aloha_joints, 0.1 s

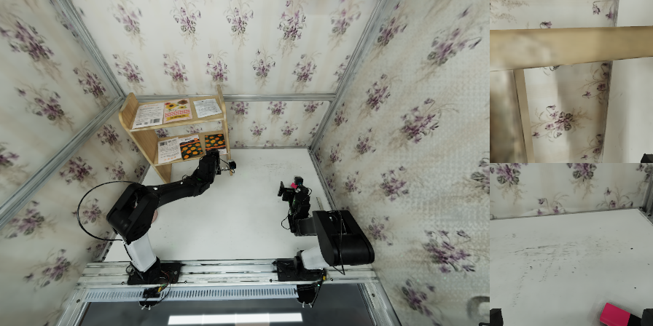R joints 1 89 12 64 6 3, 363 -317 114, 97 -9 -22, -10 -99 -3, 90. L joints -32 110 68 23 -27 80, 498 81 182, 95 -6 -29, -29 -1 -96, 90. Camera -61 -62 796, 64 -2 -76, -2 -100 1
[-0.559, 1.916, 1.179, 0.397, -0.475, 1.390, 1.00, 0.023, 1.550, 0.208, 1.114, 0.109, 0.053, 1.00]

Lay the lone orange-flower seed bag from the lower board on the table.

[-0.602, 1.845, 1.090, 0.310, -0.493, 1.360, 1.00, 0.023, 1.550, 0.208, 1.114, 0.109, 0.053, 1.00]
